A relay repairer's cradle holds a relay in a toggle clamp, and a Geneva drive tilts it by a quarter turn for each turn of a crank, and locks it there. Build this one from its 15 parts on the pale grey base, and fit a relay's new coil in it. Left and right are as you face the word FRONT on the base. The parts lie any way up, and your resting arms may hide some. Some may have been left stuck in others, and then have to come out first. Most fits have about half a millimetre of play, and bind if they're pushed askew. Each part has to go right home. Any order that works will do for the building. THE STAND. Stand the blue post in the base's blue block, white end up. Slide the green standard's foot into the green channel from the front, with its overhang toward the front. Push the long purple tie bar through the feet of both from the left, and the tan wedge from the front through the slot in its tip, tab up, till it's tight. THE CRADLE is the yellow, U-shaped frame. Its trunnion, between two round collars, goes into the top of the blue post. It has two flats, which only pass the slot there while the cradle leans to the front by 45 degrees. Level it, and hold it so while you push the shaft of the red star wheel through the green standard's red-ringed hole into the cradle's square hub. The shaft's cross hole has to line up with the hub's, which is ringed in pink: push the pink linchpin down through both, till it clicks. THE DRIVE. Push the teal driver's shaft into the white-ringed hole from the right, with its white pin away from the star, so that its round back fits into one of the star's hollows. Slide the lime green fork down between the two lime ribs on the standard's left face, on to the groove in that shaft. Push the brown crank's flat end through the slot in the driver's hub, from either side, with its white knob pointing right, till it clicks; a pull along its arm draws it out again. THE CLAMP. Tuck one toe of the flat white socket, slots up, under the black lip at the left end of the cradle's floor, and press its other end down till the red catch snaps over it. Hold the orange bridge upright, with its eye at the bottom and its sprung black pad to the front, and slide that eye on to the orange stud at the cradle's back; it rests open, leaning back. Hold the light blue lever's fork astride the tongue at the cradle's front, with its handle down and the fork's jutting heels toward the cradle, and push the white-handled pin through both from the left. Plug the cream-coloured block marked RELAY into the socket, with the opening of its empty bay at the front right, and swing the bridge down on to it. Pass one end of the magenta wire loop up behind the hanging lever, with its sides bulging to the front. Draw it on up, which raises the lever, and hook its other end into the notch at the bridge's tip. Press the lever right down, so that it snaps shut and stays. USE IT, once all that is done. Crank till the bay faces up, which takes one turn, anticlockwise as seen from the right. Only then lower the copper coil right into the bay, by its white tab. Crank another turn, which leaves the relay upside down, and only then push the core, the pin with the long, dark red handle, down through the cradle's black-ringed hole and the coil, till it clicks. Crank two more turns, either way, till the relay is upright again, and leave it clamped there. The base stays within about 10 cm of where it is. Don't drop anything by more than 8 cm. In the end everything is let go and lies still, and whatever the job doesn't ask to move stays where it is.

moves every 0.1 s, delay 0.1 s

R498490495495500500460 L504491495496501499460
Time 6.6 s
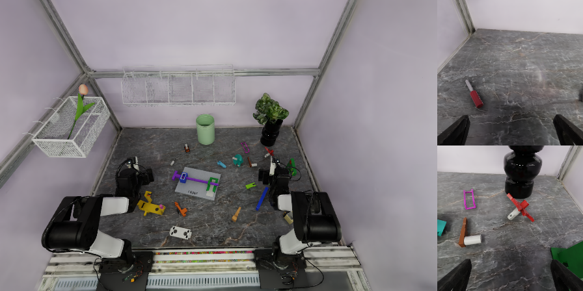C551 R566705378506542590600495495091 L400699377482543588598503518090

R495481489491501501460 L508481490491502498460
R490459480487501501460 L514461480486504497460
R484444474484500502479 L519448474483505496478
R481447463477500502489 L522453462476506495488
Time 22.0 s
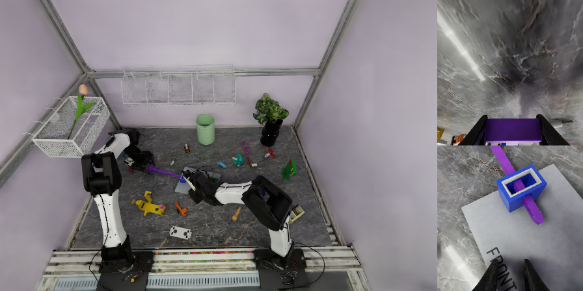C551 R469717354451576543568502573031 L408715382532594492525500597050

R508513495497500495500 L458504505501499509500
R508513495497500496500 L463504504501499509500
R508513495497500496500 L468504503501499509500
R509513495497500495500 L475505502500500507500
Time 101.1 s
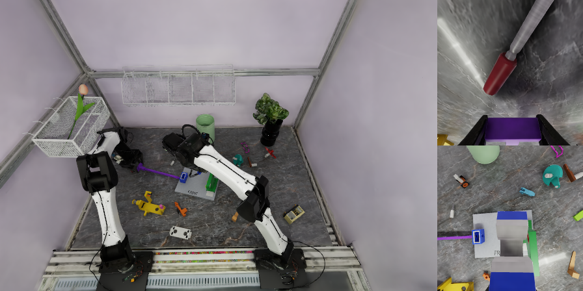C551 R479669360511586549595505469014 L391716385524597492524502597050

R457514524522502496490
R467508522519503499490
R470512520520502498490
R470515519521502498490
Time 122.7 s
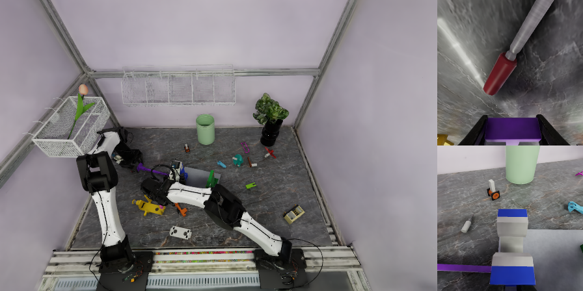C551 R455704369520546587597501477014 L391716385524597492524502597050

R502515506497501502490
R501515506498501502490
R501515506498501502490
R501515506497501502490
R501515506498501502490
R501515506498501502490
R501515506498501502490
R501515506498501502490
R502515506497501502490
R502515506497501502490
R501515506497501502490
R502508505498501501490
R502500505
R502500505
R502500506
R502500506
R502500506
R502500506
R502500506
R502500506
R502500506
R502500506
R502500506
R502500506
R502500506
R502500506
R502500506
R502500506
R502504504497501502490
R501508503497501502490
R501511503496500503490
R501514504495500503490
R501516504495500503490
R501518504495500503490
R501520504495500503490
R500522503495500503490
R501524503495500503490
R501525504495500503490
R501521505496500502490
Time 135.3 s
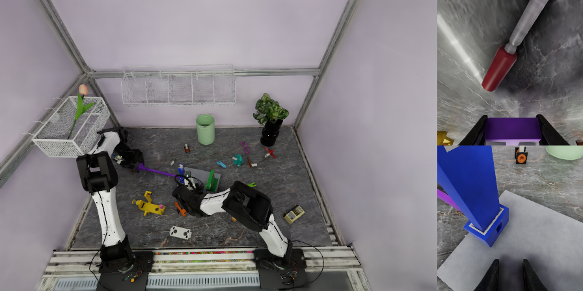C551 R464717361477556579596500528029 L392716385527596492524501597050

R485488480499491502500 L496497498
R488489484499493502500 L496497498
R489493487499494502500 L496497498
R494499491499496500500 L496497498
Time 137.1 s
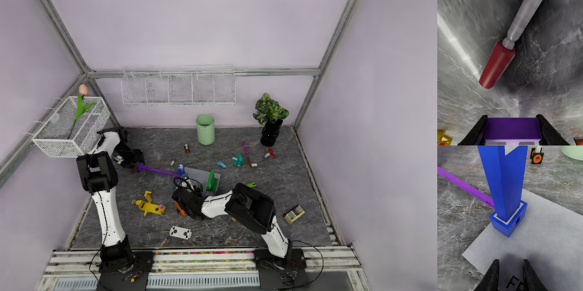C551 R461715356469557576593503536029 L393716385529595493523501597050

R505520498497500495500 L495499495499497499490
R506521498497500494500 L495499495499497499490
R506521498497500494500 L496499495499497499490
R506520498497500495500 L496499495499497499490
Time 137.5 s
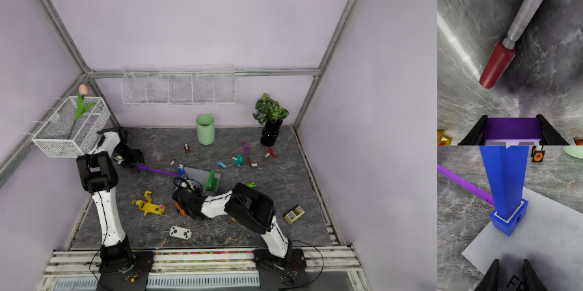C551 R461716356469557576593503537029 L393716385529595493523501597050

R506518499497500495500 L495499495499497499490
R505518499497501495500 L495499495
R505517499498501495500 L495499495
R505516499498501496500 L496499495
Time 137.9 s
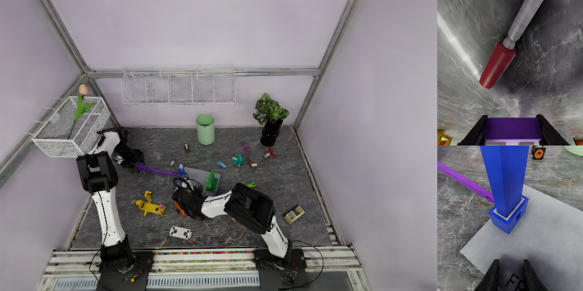C551 R461717355469558575593502537029 L393716385529595493523501597050

R504514500498501496500 L495499495
R504514499498501496500 L495499495
R505514499498500496500 L495499495
R506514497497500496500 L495499495
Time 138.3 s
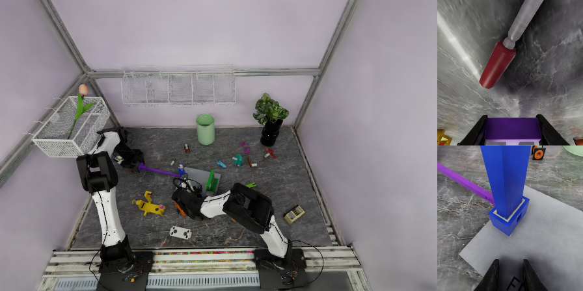C551 R461717356469557576593502536029 L393716385529595492523501597050

R507514496497500496500 L495499495
R507513496497499496500 L495499495
R507513496497499496500 L496499495
R507513496497499496500 L495499495
R507513496497499496500 L495499495
R507513496497499496500 L495499495
R507513496497500496500 L497499496
R507513496497500496500 L499499496499499499490
R507513496497499496500 L501499497
R507513496497499496500 L503498498499500499490
R507513496497499496500 L502498498
R507513496497499496500 L502498498
R507513496497499496500 L502498498
R507513495497499496500 L502498498
R507513495497499496500 L502498498
R507513495497500496500 L502498498
R507513496497500496500 L502498498
R507513496497499495500 L502498498
R507513496497499496500 L502498498
R507513496497499496500 L502498498
R507513496497499496500 L502498498
R507513496497499496500 L502498498
R507513496497499496500 L502498498
R507513495497499496500 L502498497
R507513495497500496500 L502498496498500499490
R506513495497499496500 L503498496
R507513496497499496500 L503498495498501499490
R507513496497499496500 L503498496
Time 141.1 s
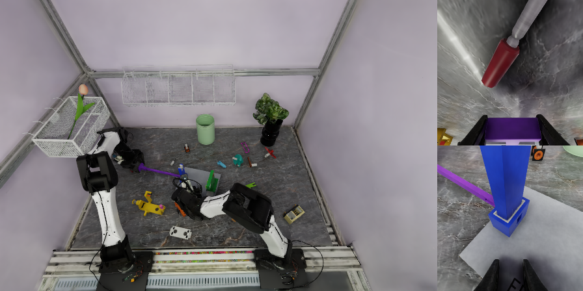C551 R461717356469557576593502536029 L394716385529595492523502597050

R507513496497499495500 L502498497
R507513495497499495500 L502498497
R507513496497500496500 L502498497
R507513496497500496500 L502498497
R507513496497500496500 L502498498
R507513496497499496500 L502498498
R507513496497499496500 L502498498
R507513496497499496500 L502498498
R507513496497499496500 L502498498
R507513496497499496500 L502498498
R507513495497499496500 L502498498
R507513495497499496500 L502498498
R507513495497499496500 L504498497
R507513496497500496500 L505498497
R507513496497500495500 L506498497
R507513496497499495500 L508498496
R507513496497499496500 L509498496
R506512496497499496500 L511498496
R506513496497499496500 L511498495
R507513496497499496500 L510498495
R507513496497499496500 L511498496
R507513496497499496500 L511498496
R507513495497499496500 L510498496
R507513495497499496500 L510498496
R507513495497499496500 L510499498
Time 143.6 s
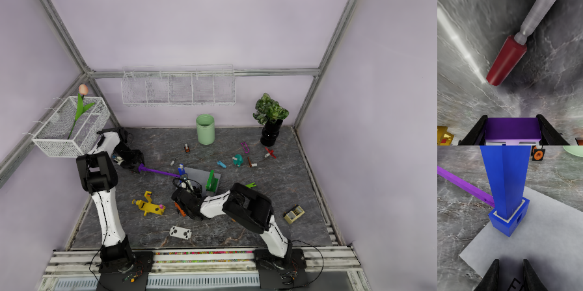C551 R461717356469557576593502536029 L394716383530595490522503598050

R507513496497500496500 L509499500
R507513496497500496500 L508499501
R507513496497499495500 L508499501
R507513496497499495500 L508499502
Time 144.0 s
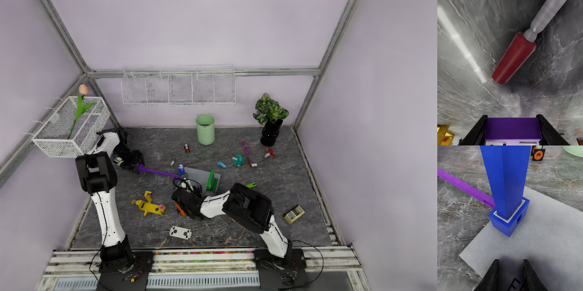C551 R461717356469557576593502536029 L394716382530595490521503598050

R507513496497499496500 L508499502
R506513496497499496500 L507499502
R507513496497499496500 L507499502
R507513495497499496500 L507499502
R507513495497500496500 L507499502
R507513495497500496500 L506499502
R507513496497499495500 L506499502
R507513496497499495500 L506499501
R507513496497499496500 L506499501
R507513496497499496500 L505499501
R507513496497500496500 L505499501
R507513496497500496500 L504499500
R507513496497499496500 L503499500
R507513496497499496500 L503499500
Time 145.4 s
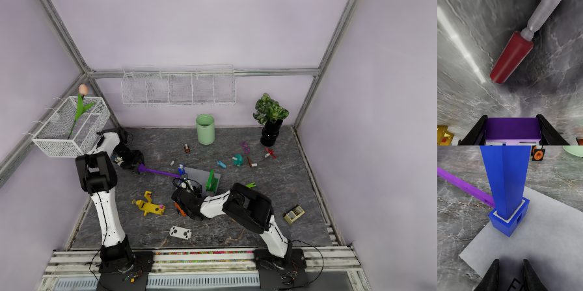C551 R461717356469557576593502536029 L394715383529595491522502598050

R507513496497499496500 L503503498
R507513495497499496500 L504513496495500497490
R507513496497499496500 L504519493493500497490
R507513496497499496500 L500500500500500500490
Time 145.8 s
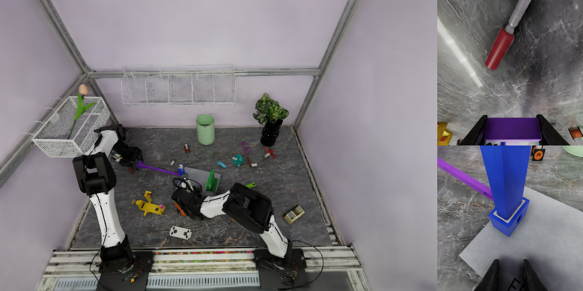C551 R461717356469557576593502536029 L394710385527596496522497597050

R507513496497499496500
R507513495497499496500
R507513495497499496500
R507513495497499496500 L500500498498500501490
R507513496497500496500 L499501497496500501490
R507513496497500496500 L498502497496500501490
R507513496497499495500 L497505496495500502490
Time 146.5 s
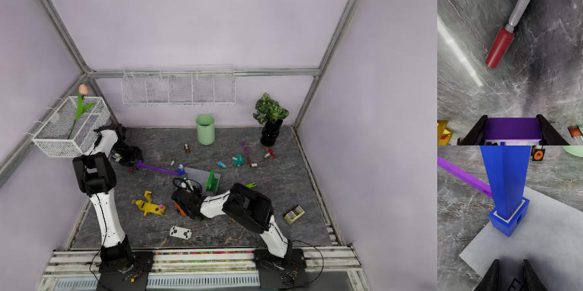C551 R461717356469557576593502536029 L394709385528596497522497597050

R507513496497499496500 L497511495495500502490
R507513496497499496500 L496514496496501502490
R507513495497499496500 L493516498497500502490
R507513495497499496500 L491517498498500503490
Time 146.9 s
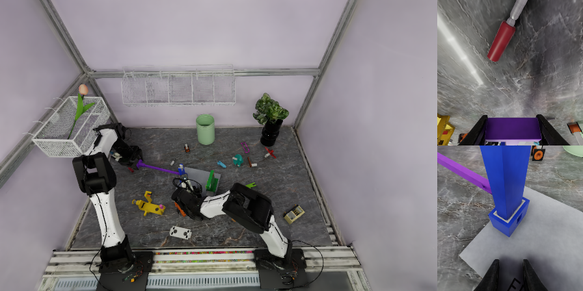C551 R461717356469557576593502536029 L394708385529596496522498598050

R507513495497499496500 L491517498498500503490
R507513496497500495500 L493517498498500503490
R507513496497500495500 L493514499499500503490
R507513496497499495500 L493513500499500503490
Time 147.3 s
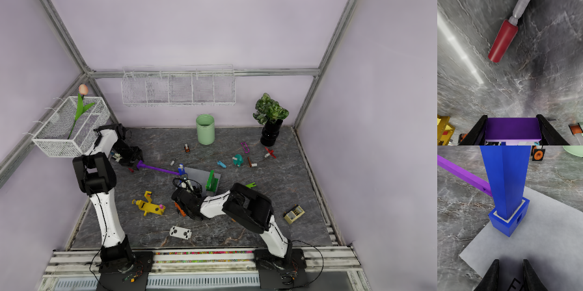C551 R461717356469557576593502536029 L395709384529596495522498598050

R506512497497499496500 L492512500499501503490
R506512496497499496500 L492510500499501503490
R506512496497499496500 L492510500499500503490
R506513496497499496500 L492510500499500503490
R507513496497500496500 L492509500499500504490
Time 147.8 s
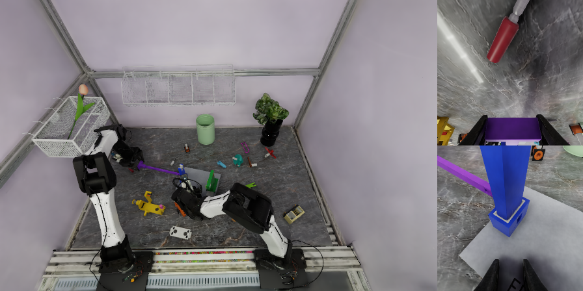C551 R461717356469557576593502536029 L395710384530595495522498598050

R507513496497500496500 L493507500499500504490
R507513496497499496500 L493505500499500504490
R507513496497499496500 L493503500500500504490
R507513496497499496500 L494502500500500503490
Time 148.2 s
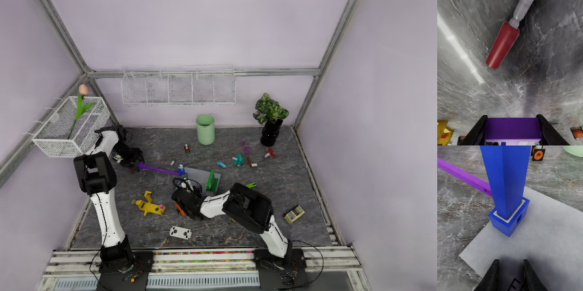C551 R461717356469557576593502536029 L395712384530595494522499598050

R507513496497499495500 L496501499
R507513496497499495500 L498499499
R507513496497499496500 L501498499
R507513496497500496500 L507496498499500495490
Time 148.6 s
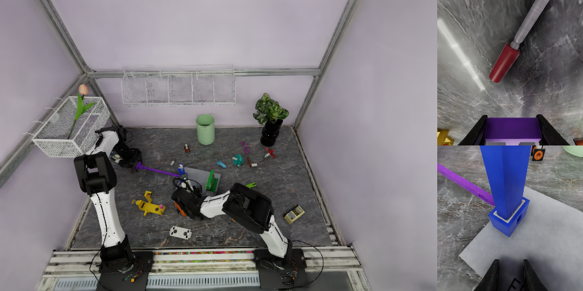C551 R461717356469557576593502536029 L391713385523597494523500597050

R507513495497500496500 L509495498499500494490
R507513495497499496500 L508495498499500494490
R507513496497499495500 L507495499500499495490
R507513496497499495500 L505495500501499497490
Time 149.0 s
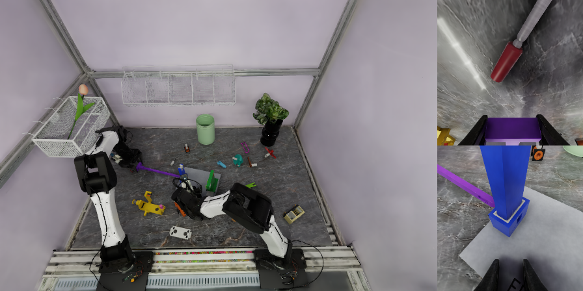C551 R461717356469557576593502536029 L392713384524597493523501597050

R507513496497499496500 L502496501
R507513496497499496500 L501496500
R507513496497499496500 L500496500
R507513495497499496500 L499497500
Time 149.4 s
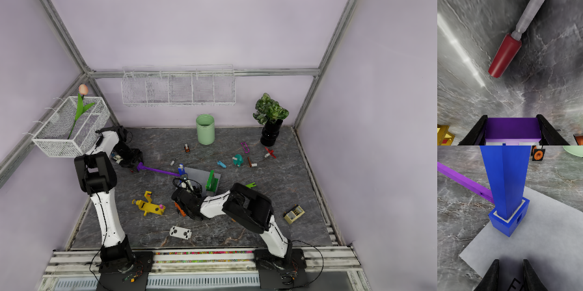C551 R461717356469557576593502536029 L393713384527596493523500597050

R507513495497500496500 L499497500
R507513495497500496500 L497500500
R507513496497500495500 L496502500501499502490
R507513496497499495500 L495504500
R507513496497499496500 L495505500
R507513496497499496500 L495504501
R507513496497499496500 L496504502
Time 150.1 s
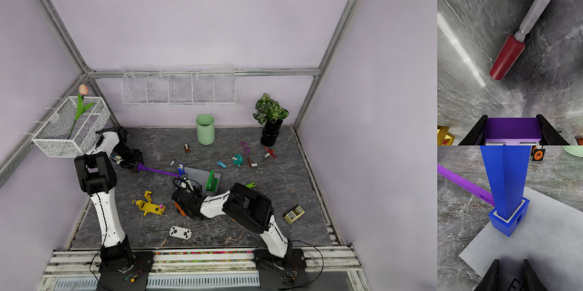C551 R461717356469557576593502536029 L393714384527596493523501597050

R507513496497499496500 L496505502
R507513496497499496500 L497505502
R507513496497499496500 L498505502
R507513496497500496500 L498503502
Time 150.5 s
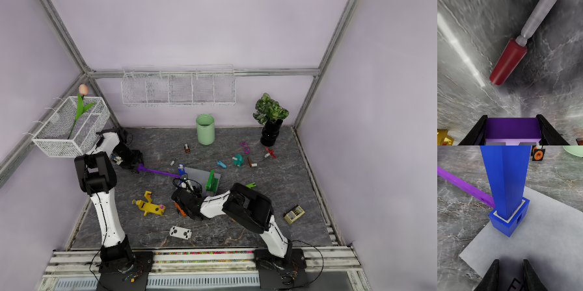C551 R461717356469557576593502536029 L393715383527596493522501597050

R507513496497500496500 L499501503
R507513496497499496500 L499500503
R507513496497499495500 L499500502
R507513496497499495500
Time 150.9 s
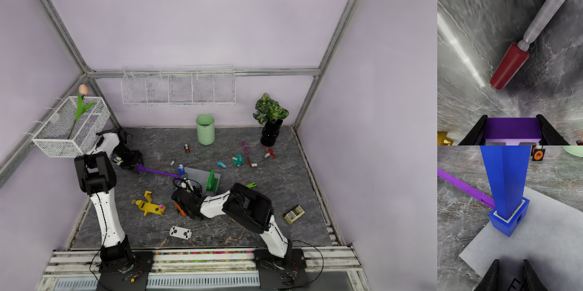C551 R461717356469557576593502536029 L392716383527596493522501598050

R507513495497499496500 L500499502
R507513496497499496500 L502497502
R507513495497499496500 L502496502
R507513496497500496500 L503496501
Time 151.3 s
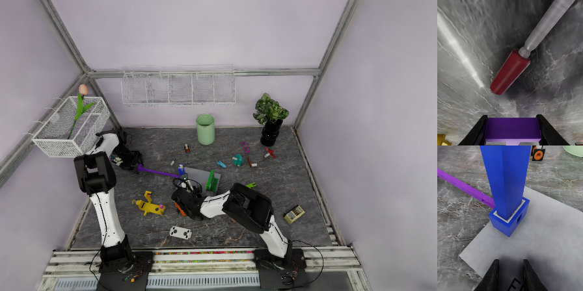C551 R461717356469557576593502536029 L392717384526596494521500598050

R507513496497500496500 L502497501
R507513496497499496500 L501497501
R507513496497499495500 L501497500
R507513496497499495500 L502497500
R507513495497499496500 L502497500500501499490
R507513496497499496500 L503497500
R507513496497499496500 L503498499499500498490
R507513496497500496500 L503498498
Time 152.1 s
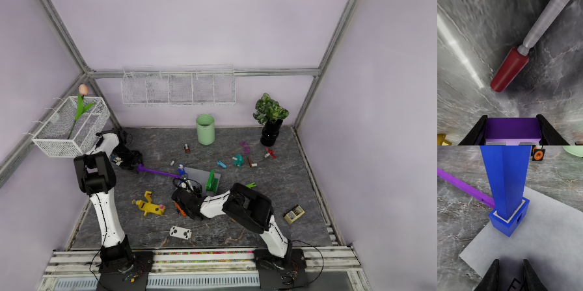C551 R461717356469557576593502536029 L392716384526596494521500598050

R507513495497499496500 L503498498
R507513496497499496500 L503499499
R507513496497499495500 L503498499
R507513495497499495500 L503498499
R507513495497499496500 L503498499
R507513496497500496500 L502499499
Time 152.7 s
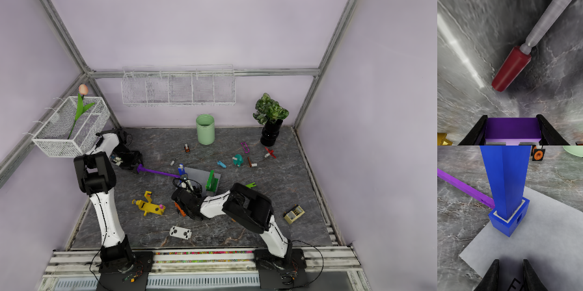C551 R461717356469557576593502536029 L392716383526596494521501598050

R507513496497500496500 L502499500
R507513496497499495500
R507513496497499495500
R507513496497499496500
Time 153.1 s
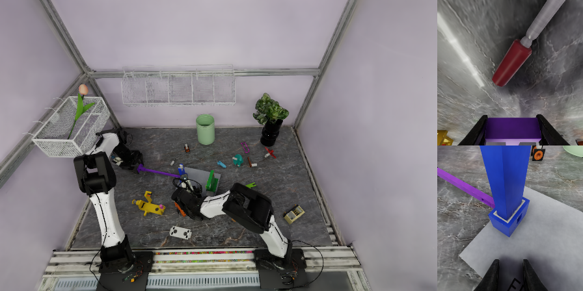C551 R461717356469557576593502536029 L393715383527596494521500598050

R507513496497499496500 L499502500
R507513496497499496500 L499502500
R507513495497499496500 L499502501
R507513495497499496500 L499502500
R507513495497500496500 L499503500
R507513496497500496500 L500503500499501500490
